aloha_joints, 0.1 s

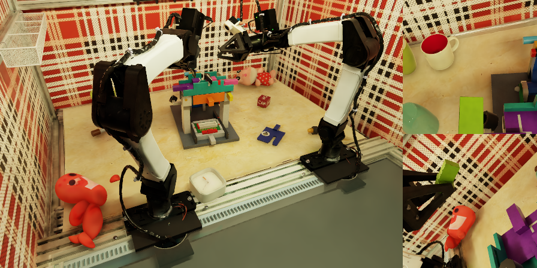R joints 18 86 69 -4 -66 27, 323 -37 323, 9 98 -15, 67 -17 -72, 42. L joints -44 68 71 -37 -36 -12, 313 143 322, 88 -4 -46, -13 -98 -16, 24. Camera -517 394 640, 75 -32 -58, -39 -92 0
[-0.773, 1.191, 1.231, -0.645, -0.634, -0.208, 0.26, 0.320, 1.495, 1.206, -0.072, -1.151, 0.474, 0.45]

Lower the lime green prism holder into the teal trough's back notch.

[-0.875, 1.275, 1.344, -0.608, -0.727, -0.220, 0.00, 0.321, 1.574, 1.286, 0.072, -1.254, 0.730, 0.44]
